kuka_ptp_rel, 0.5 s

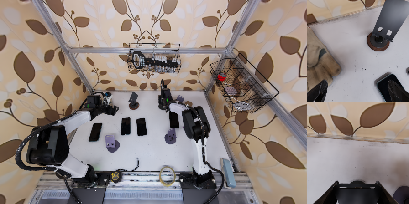R joints 20 126 88 2 12 8, 572 -133 97, 81 8 -57, 10 -100 0, 57. L joints -1 96 59 -10 15 14, 445 259 129, 68 -26 -68, -36 -93 0, 92. Camera -59 -56 801, 64 1 -77, 1 -100 0

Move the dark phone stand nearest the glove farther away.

R: PTP_REL {A1 0.01, A2 0.11, A3 0.06, A4 0.18, A5 0.13, A6 0.22}
R: GRIP(82.3)
L: PTP_REL {A1 -3.31, A2 -4.07, A3 -3.18, A4 -3.91, A5 -5.50, A6 -3.82}
L: GRIP(93.2)
